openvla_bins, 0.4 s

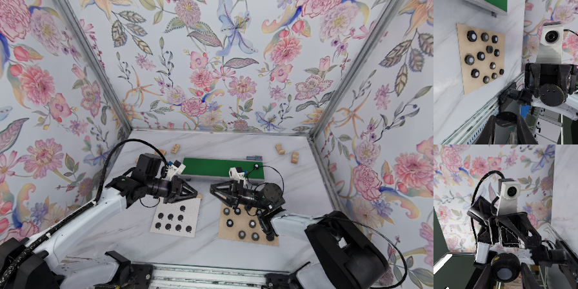R -6 157 624, -98 -22 4, -13 70 71, 30. L -87 178 644, 88 29 38, 48 -57 -67, 24. Camera 809, -1 -65 -76

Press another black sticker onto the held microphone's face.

128 128 128 128 128 128 50 135 123 125 119 154 112 54
